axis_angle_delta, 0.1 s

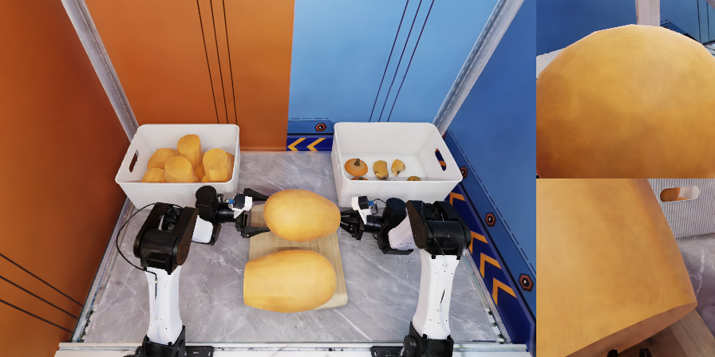R 400 -156 52, 22 97 -5, 97 -23 -7, 14. L 363 66 133, -5 -100 0, -96 5 -28, 93. Camera -129 57 873, 65 1 -76, 0 -100 -1

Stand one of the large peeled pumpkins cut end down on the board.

right position: -0.5 1.7 3.2; rotation: -0.01 -0.95 0.32 6.3; gripper: 1.4
left position: 1.2 0.2 0.0; rotation: 0.10 0.57 0.82 9.6
